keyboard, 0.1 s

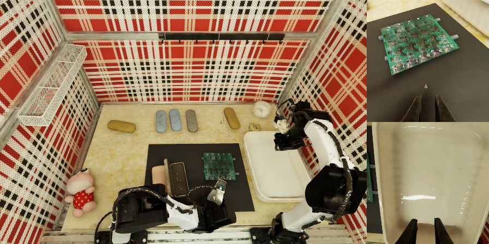R 431 720 452, -2 99 16, 99 0 11, 20. L 156 849 296, 35 54 77, 90 4 -43, 18. Camera 895, 1 77 64, 100 -1 0

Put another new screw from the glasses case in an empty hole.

L> f3 w1
